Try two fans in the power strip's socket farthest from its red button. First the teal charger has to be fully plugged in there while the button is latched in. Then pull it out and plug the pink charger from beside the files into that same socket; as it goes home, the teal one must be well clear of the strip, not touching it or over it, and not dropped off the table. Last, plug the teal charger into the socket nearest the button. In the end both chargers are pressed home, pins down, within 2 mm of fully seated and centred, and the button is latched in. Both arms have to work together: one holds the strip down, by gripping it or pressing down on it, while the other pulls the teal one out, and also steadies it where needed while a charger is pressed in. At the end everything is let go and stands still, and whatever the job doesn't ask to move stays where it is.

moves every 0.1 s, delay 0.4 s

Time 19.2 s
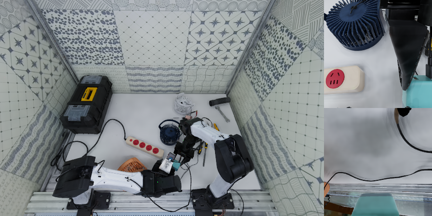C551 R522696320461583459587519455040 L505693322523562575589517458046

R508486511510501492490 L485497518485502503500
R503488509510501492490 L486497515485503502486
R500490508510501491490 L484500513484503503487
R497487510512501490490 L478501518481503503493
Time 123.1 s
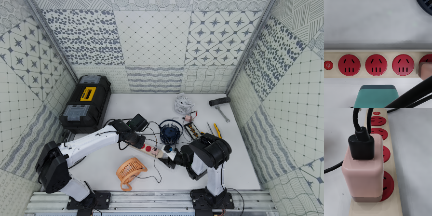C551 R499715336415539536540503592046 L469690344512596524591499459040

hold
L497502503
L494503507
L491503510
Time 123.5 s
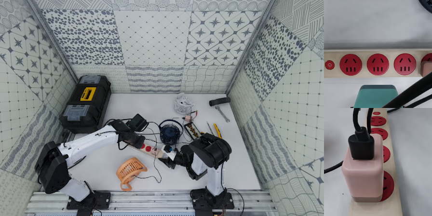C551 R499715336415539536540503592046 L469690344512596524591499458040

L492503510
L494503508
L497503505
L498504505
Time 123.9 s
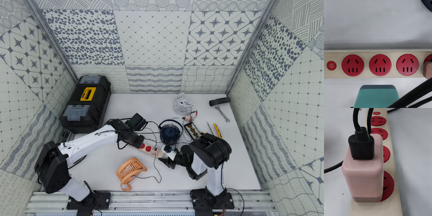C551 R499715336415539536540503592046 L467691346512596524591498459040

L497504505
L495505507
L495506506
L497506504
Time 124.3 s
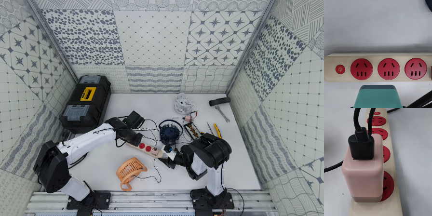C551 R499715336415539536540503592046 L465691348513596524591498459040

L500506502
L501505501
L501505501
L501505501
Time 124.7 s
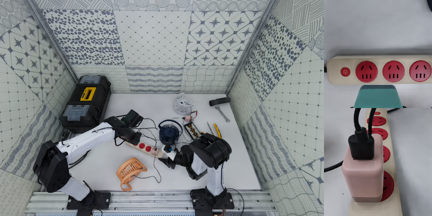C551 R499715336415539536540503592046 L464691349513596524591498459040

L501505501
L501504501
hold
hold
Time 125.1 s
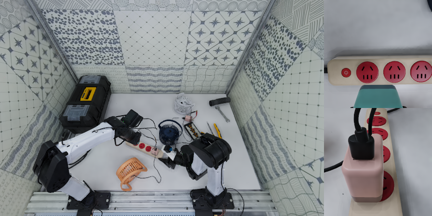C551 R499715336415539536540503592046 L464691349513596524591498458040

hold
hold
hold
L499503502
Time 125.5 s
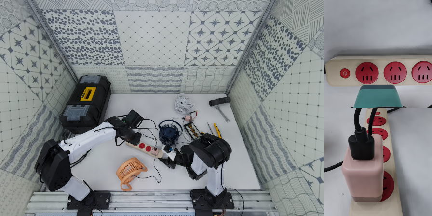C551 R499715336415539536540503592046 L464692349512596523591498458040

L497507504
L495511505501500500490
L494515503
L495513501
L496511502
L497509503
L496510502
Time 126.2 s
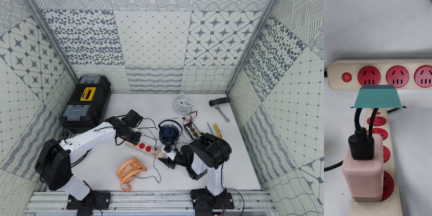C551 R499715336415539536540503592046 L463694351513596524591498459040

L495511501
L494512501
L495509500
L496507500
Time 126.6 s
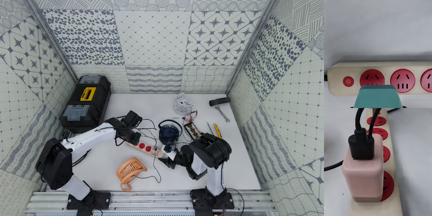C551 R499715336415539536540503592046 L462696352513596525591498459040

L497505499
L498504498
L497504497
L497505497
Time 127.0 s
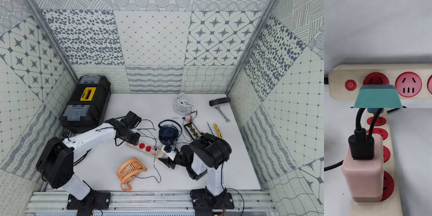C551 R499715336415539536540503592046 L461698353513596525591498459040

L498504497
L498502499
hold
hold
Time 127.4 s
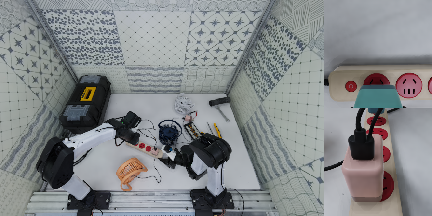C551 R499715336415539536540503592046 L461699353513596525591498458040

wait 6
L500503499500500501490
L500506499499500502490
L500506499
L500508499498500502490
L500507499
L500506499499500502490
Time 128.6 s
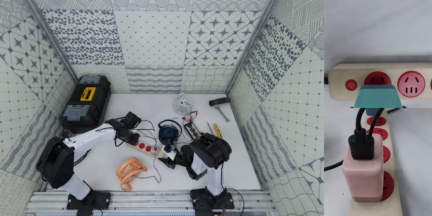C551 R499715336415539536540503592046 L460700352512596524591499458040

L500504499
L500503500
L500503500
L500503499
